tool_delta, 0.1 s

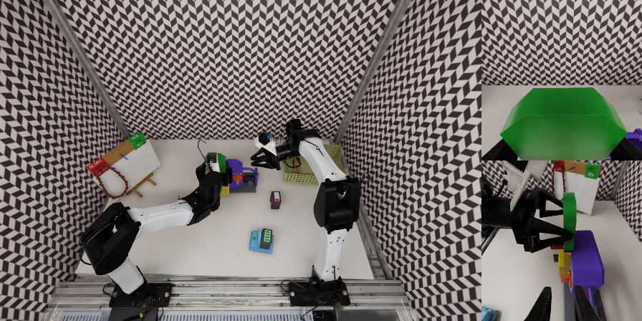R 49 638 515, -91 41 -2, -2 0 100, 24. L -100 664 520, -1 17 98, 100 0 1, 80. Camera 878, 0 78 63, 100 0 0

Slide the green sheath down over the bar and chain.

R487479498499494502541 L500500500500500500489
